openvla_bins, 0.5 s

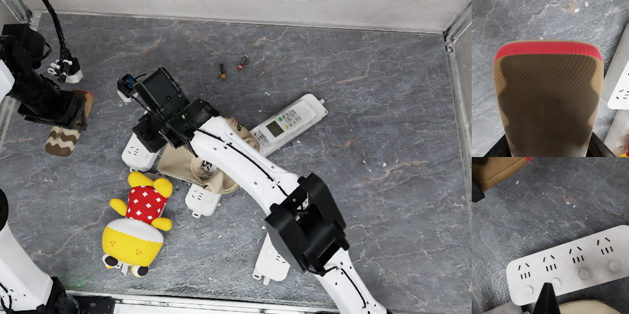R -194 -63 819, -55 1 83, 62 -66 42, 0. L -363 -75 813, 9 36 93, 97 19 -17, 62. Camera 841, 0 -34 -94

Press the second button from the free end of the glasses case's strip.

130 136 145 123 132 127 0 128 128 128 128 128 128 149
